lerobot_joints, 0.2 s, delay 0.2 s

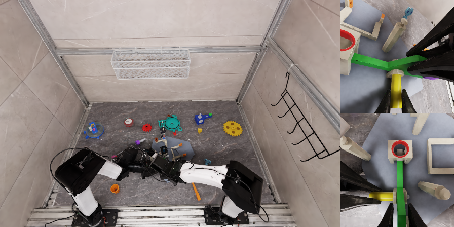R joints 61 92 51 -26 22 40, 216 -32 60, 49 14 -86, 29 -96 1, 21. L joints -32 104 25 36 49 1, 216 17 29, 2 -90 -43, -83 -26 50, 13. Camera -104 -50 896, 64 0 -77, -2 -100 -1
{"right_j1.pos": 61.4, "right_j2.pos": 91.6, "right_j3.pos": 50.6, "right_j4.pos": -25.9, "right_j5.pos": 21.7, "right_j6.pos": 40.0, "right_grip.pos": 23, "left_j1.pos": -32.0, "left_j2.pos": 103.7, "left_j3.pos": 25.4, "left_j4.pos": 36.2, "left_j5.pos": 48.6, "left_j6.pos": 0.7, "left_grip.pos": 15}

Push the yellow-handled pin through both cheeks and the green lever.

{"right_j1.pos": 61.4, "right_j2.pos": 91.6, "right_j3.pos": 50.6, "right_j4.pos": -25.9, "right_j5.pos": 21.7, "right_j6.pos": 40.0, "right_grip.pos": 23, "left_j1.pos": -32.3, "left_j2.pos": 104.1, "left_j3.pos": 26.2, "left_j4.pos": 35.8, "left_j5.pos": 48.5, "left_j6.pos": -0.1, "left_grip.pos": 28}
